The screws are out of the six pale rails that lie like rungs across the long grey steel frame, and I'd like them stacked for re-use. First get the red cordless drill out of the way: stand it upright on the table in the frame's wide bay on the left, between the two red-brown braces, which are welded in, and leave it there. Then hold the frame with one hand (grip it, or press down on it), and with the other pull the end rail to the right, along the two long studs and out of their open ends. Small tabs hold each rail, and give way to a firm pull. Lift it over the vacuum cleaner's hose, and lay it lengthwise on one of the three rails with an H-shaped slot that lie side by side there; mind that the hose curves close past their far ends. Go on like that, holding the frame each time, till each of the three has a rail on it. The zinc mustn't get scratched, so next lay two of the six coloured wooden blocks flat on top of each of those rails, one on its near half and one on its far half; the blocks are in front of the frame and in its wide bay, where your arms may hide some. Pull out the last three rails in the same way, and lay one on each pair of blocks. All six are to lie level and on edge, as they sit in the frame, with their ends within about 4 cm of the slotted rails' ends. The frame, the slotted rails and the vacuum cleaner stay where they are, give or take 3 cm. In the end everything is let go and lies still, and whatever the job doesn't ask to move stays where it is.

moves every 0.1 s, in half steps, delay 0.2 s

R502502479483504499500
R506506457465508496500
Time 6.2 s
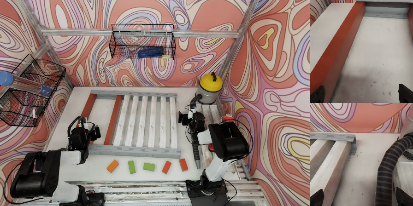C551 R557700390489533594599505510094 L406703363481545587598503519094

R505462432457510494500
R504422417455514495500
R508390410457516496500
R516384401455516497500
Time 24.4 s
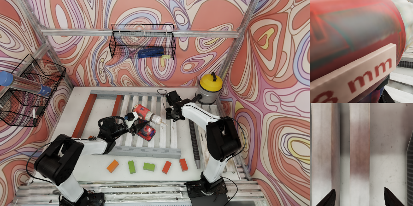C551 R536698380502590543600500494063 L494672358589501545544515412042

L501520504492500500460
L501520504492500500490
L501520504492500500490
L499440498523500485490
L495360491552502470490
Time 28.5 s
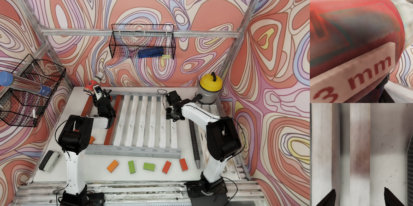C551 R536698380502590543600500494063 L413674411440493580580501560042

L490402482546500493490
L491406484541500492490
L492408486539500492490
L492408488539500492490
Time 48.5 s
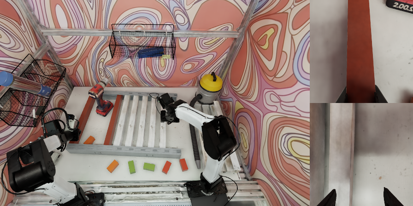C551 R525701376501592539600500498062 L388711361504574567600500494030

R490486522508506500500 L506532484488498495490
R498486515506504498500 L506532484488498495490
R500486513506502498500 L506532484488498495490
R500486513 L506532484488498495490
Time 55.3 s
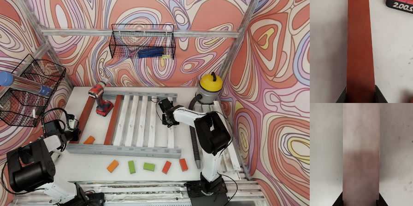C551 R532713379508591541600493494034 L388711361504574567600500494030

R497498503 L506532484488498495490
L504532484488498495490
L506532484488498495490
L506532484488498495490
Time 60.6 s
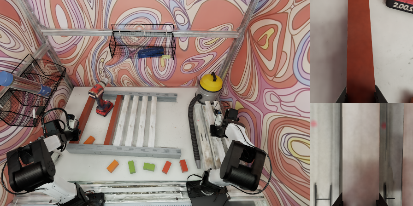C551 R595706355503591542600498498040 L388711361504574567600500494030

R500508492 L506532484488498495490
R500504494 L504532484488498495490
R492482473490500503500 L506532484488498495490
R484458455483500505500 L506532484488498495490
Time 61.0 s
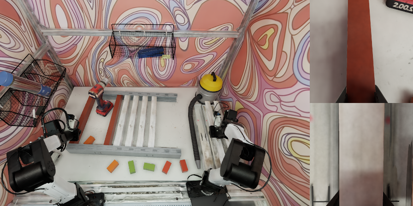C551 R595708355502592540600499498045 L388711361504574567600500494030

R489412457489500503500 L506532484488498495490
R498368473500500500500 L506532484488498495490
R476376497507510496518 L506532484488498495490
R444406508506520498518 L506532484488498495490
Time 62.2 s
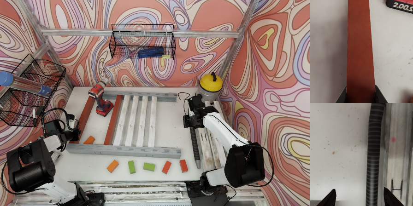C551 R551692363502593537600498500062 L388711361504574567600500494030

R350510570512518505500 L506532484488498495490
R349512568511516503500 L506532484488498495490
R356514564511514503500 L506532484488498495490
R365516557509510502500 L504532484488498495490
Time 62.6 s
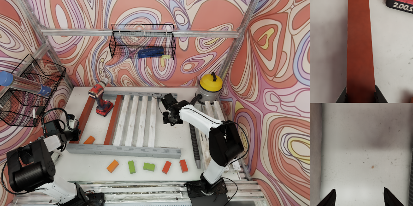C551 R528697371502593538600499499062 L388711361504574567600500494030

R403512544507510502500 L506532484488498495490
R433506533506508500500 L506532484488498495490
R474498516504508499500 L506532484488498495490
R492492509503508497500 L506532484488498495490
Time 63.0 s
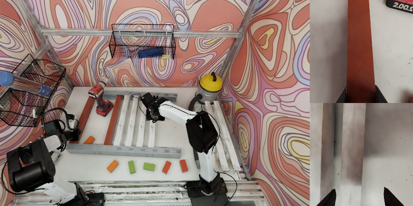C551 R504702380500591540600501498062 L388711361504574567600500494030

R501490504503506497500 L504532484488498495490
R503490503503506495500 L504532484488498495490
R501492502503504497500 L504532484488498495490
R501492502503504497500 L506532484488498495490
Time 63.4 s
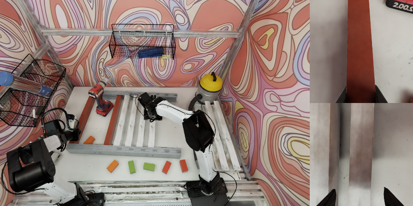C551 R503702381500591541600501497062 L388711361504574567600500494030

R501494502 L506532484488498495490
R501494502 L506532484488498495490
L506532484488498495490
L506532484488498495490
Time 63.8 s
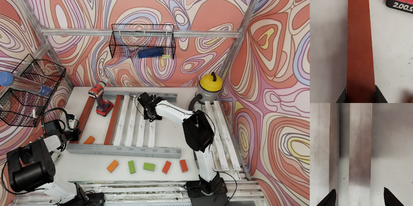C551 R503701381501591542600501496062 L388711361504574567600500494030

L504532484488498495490
L504532484488498495490
L506532484488498495490
L506532484488498495490
R493518504503500503500 L506532484488498495490
R486534510504500507500 L506532484488498495490
R488554508504500507500 L504532484488498495490
R491570505502500508500 L504532484488498495490
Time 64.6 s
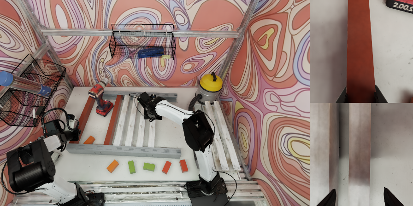C551 R503701382502590543600501495062 L388711361504574567600500494030

R498570499499500504500 L506532484488498495490
R501562496497500505500 L506532484488498495490
R498538499 L506532484488498495490
R496522499 L506532484488498495490
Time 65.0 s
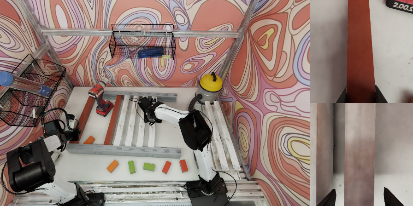C551 R503711381502591542600500495062 L388711361504574567600500494030

R494510502502500506460 L506532484488498495490
R496508501499500504460 L506532484488498495490
R499510498499500504460 L506532484488498495490
R503510497499500502467 L506532484488498495490
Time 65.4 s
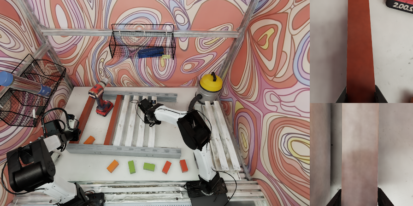C551 R503713381501590543600501495035 L388711361504574567600500494030

R501510498499500502467 L506532484488498495490
R501510498499500502467 L506532484488498495490
R547526484488504481490 L486560454473486500490
R594544472480510460490 L466590422456476505490
R599568454470512469490 L465588425458474506490
R605590439461514480490 L464584427460474506490
R603586440463514488490 L468584428459476504490
R598580443465514494490 L474586428459478502490
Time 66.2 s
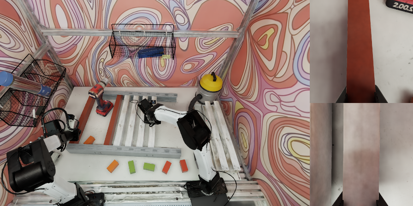C551 R503713381501590543600502495035 L388711361504574567600500494030

R624552454471510446490 L453582426459472510490
R654526462475504395490 L431580425459464516490
R656530462474504393490 L429580423459464516490
R654530462478506404490 L429580423459464516490
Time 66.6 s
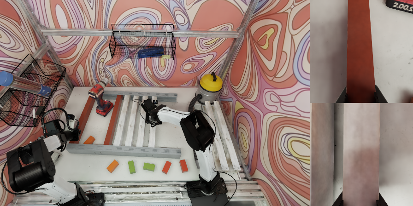C551 R503713381499590543600504495035 L388711361504574567600500494030

R649530461477506423490 L429580423459464516490
R649530460476506428490 L429580423459464516490
R611518481489508464490 L480584427458480500490
R574504503502508499490 L531590430459496483490
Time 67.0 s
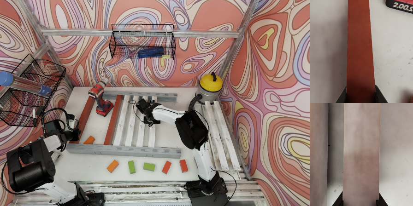C551 R504713382508590543600493495034 L388711361504574567600500494030

R581502499501506502490 L529590429460496485490
R586498495496504499490 L525590430460494485490
R577496492491504492490 L515558458476496490490
R560496490491508492490 L505528488491498497490
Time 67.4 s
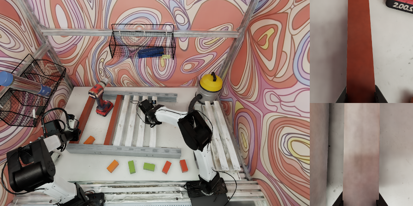C551 R506713381501589546600500498034 L388711361504574567600500494030

R554496492493510490490 L504530486491498497490
R554496492494510487490 L504532484488498495490
R556496492494510487490 L506532484488498495490
R556496492494510487490 L506532484488498495490
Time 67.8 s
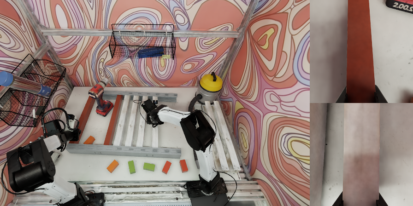C551 R507713381499589545600501499034 L388711361504574567600500494030

R554496492494510487490 L504532484488498495490
R556496492494510487490 L506532484488498495490
R554496492494510487490 L506532484488498495490
R552496491494510487490 L504532484488498495490
R550496491494510487490 L506532484488498495490
R550496491493510485490 L506532484488498495490
R550496491495510485490 L506532484488498495490
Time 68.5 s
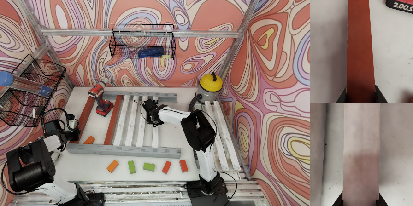C551 R507713381498590544600502499034 L388711361504574567600500494030

R532520476484510480490 L486562454473486500490
R516542462474510475490 L466590422456476505490
R528564446464512484490 L465588425458474506490
R535586435460514498490 L464584427460474506490
R534580438466514510490 L468584428459476504490
R530574439468514518490 L474586428459478502490
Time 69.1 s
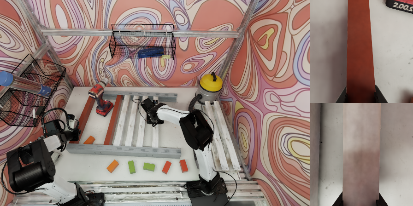C551 R508713381503591541600498498034 L388711361504574567600500494030

R558552449474508468490 L453582426459472510490
R585530458478504419490 L431580425459464516490
R585532458479502415490 L429580423459464516490
R584532458480502427490 L429580423459464516490
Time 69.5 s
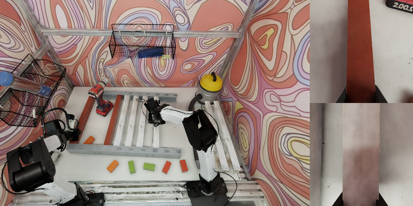C551 R509713381502591540600500497034 L388711361504574567600500494030

R578534460482502447490 L429580423459464516490
R571534460480502456490 L429580423459464516490
R539518484495504489490 L480584427458480500490
R511502507508504520490 L531590430459496483490
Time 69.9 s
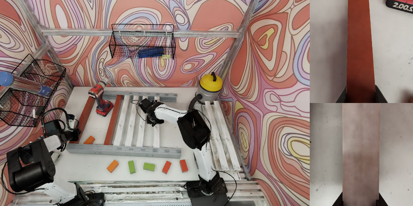C551 R510713381514591540599487497034 L388711361504574567600500494030

R518498505509504522490 L529590431460496485490
R521494506506502519490 L525590430460494485490
R501494502502496514529 L515558458476496490490
R480494498500492513529 L505528488491498497490
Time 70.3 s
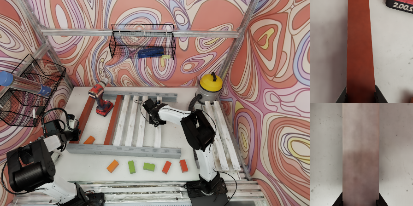C551 R515713380509591542600494492034 L388711361504574567600500494030

R474494497501492510526 L504530486491498497490
R466488500503490511500 L504532484488498495490
R465488500503490511500 L506532484488498495490
R463486501503490511500 L506532484488498495490
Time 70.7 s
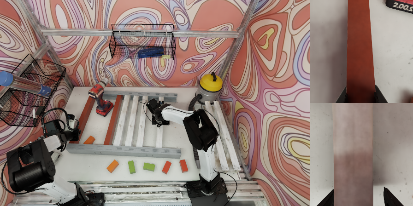C551 R517715380509591540599494491062 L388711361504574567600500494030

R461484503504490513500 L504532484488498495490
R461484503506490513500 L504532484488498495490
R466484506505492511500 L506532484488498495490
R475484506505492509500 L506532484488498495490
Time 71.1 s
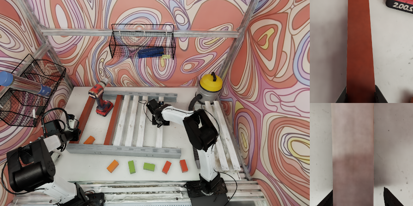C551 R516715380507592540600496492062 L388711361504574567600500494030

R480488502504494505500 L504532484488498495490
R486490502 L504532484488498495490
R492494502 L506532484488498495490
R499498502 L506532484488498495490
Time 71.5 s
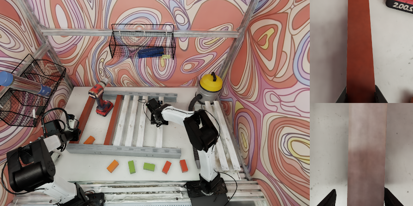C551 R513714380503591541600499494062 L388711361504574567600500494030

R501498504 L504532484488498495490
R501498504 L504532484488498495490
R501496504 L506532484488498495490
R501498504 L506532484488498495490
L506532484488498495490
L506532484488498495490
L504532484488498495490
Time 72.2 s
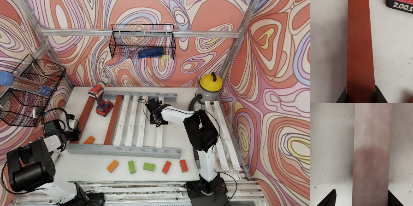C551 R513713380502591542600500495062 L388711361504574567600500494030

L504532484488498495490
R511506501501504502500 L511556461476496490490
R521514500502506506500 L518580436463494488490
R520516498500504506500 L524596422456494486490
R517516495 L531610407447492483490
R510510497499502502460 L529608410449492482490
R505508494498500501460 L530606412451494483490
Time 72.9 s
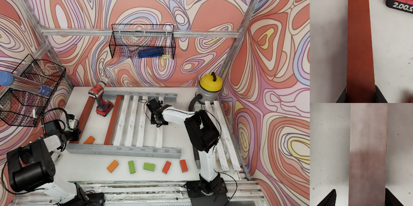C551 R514714380501590543600501494062 L388711361504574567600500494030

R506510492498500501460 L530606412451494483490
R504510493496500501467 L530606412449494484490
R503510491496500501467 L530606412449494484490
R503510491496500499467 L530606412451494483490
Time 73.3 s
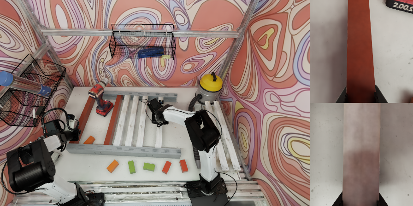C551 R514713381501590543600502493035 L388711361504574567600500494030

R557512483495500483490 L520604415452490487490
R613512474492502465490 L511600419453488491490
R644510478495500468490 L509580441466492491490
R657506486496500474490 L509560462477496492490
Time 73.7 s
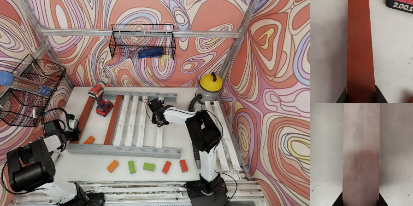C551 R516713381500590544600503494035 L388711361504574567600500494030

R652502490498498480490 L507544475484496494490
R642498493497494484490 L506530486490498495490
R620496495500492492490 L504530484488496495490
R601490501502490499490 L504532484488498495490
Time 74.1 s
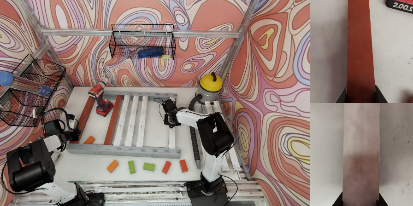C551 R537713379507590544600497492034 L388711361504574567600500494030

R572488503502492501490 L504532484488498495490
R552488505503492503490 L504532484488498495490
R522464496498492501490 L506532484488496495490
R506442484494492500490 L504532484488496495490
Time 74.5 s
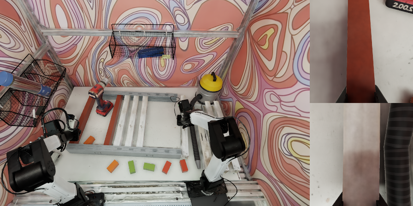C551 R556714377507591542600497491034 L388711361504574567600500494030

R500404479496494499490 L504532484488496495490
R502372485 L504532484488498495490
R525368484509492502490 L504532484488498495490
R549380475513486500490 L506532484488498495490
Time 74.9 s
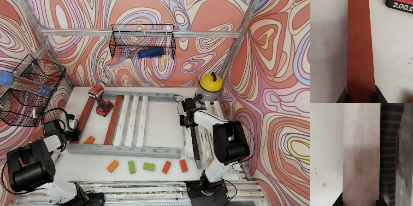C551 R556705373505592539600497495034 L388711361504574567600500494030

R589426455508486498490 L504532484488496495490
R610462442503486497490 L504532484488496495490
R605510439501492496490 L504532484488496495490
R587542442501494496490 L506532484488498495490
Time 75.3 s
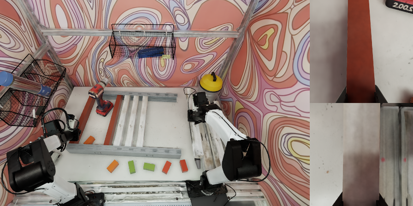C551 R566689370503589546600499497034 L388711361504574567600500494030

R548558452499494498490 L506532484488498495490
R520556463500494500490 L506532484488498495490
R504524493506494500490 L504532484488496495490
R502498514510494499490 L504532484488496495490
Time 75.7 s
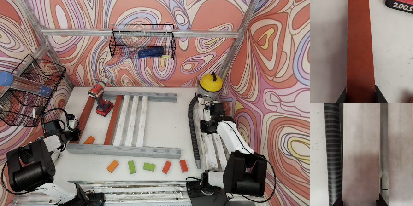C551 R580700354504592539600497495034 L388711361504574567600500494030

R504482528512496498490 L504532484488496495490
R504482526512498498490 L504532484488498495490
R504482522510500499490 L504532484488498495490
R504484522510500499490 L504532484488498495490
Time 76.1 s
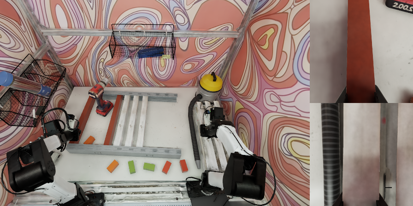C551 R580702353504592539600497497034 L388711361504574567600500494030

R503486518508500500490 L506532484488496495490
R503486516506500500490 L504532484488496495490
R502488512 L504532484488496495490
R501490510 L504532484488498495490
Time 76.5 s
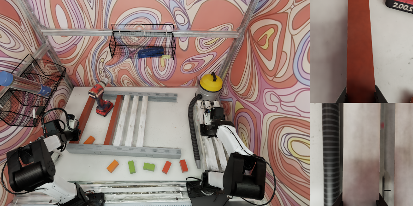C551 R580701355504591542600497497034 L388711361504574567600500494030

R500492506 L504532484488498495490
R501496504 L504532484488498495490
L506532484488496495490
L504532484488496495490
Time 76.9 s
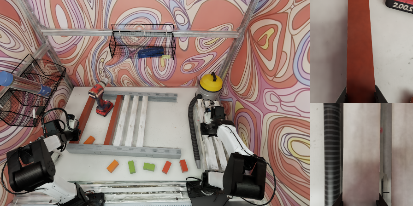C551 R580700356504590543600497497034 L388711361504574567600500494030

L504532484488496495490
L504532484488498495490
L504532484488498495490
R501516502 L498520486492496500490
R500530508 L492508488495494504490
R501544502 L492510488495494504490
R498554492496500499490 L492510488494494502490
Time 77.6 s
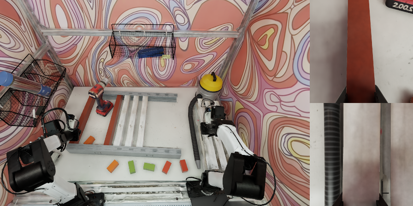C551 R581700357504590544600497497034 L388711361504574567600500494030

R496552480492500500490 L492510488494494502490
R496546478490500501490 L492510488492494502490
R497532484492500500490 L492510488492494502490
R497528484492500500490 L492510488494494502490
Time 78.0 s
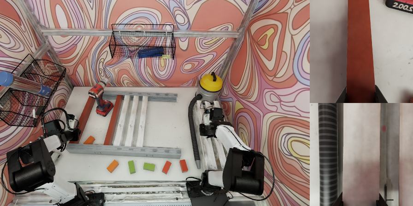C551 R581705357504590543600497497034 L388711361504574567600500494030

R497528484492500500514 L492510488494494502529
R497528484492500500511 L492510488494494502529
R497526484492500500510 L492510488494496502525
R496528478490500501500 L499508490
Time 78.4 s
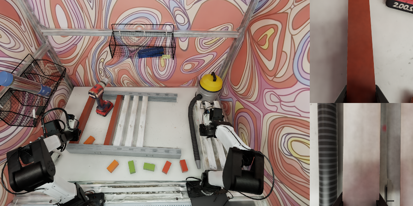C551 R581705357504590543600497497040 L387711361504575567600500494044

R497526476490500501500 L502508491
R497520482492500500500 L504506493
R496488466488500502500 L498494480496490507500
R495462447480500502500 L489482464493482517500
